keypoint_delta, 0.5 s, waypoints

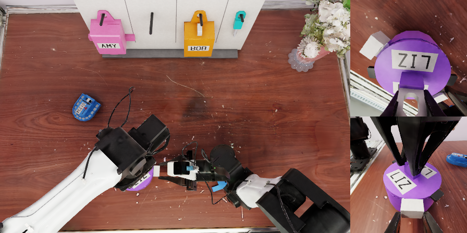R -26 797 44, -97 24 0, 1 3 100, 28. L -98 756 39, -2 99 -11, 73 9 68, 28. Camera 859, 1 97 24, 100 -1 0

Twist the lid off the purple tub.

R500500500500501528500499472 L501457503481497480522502519
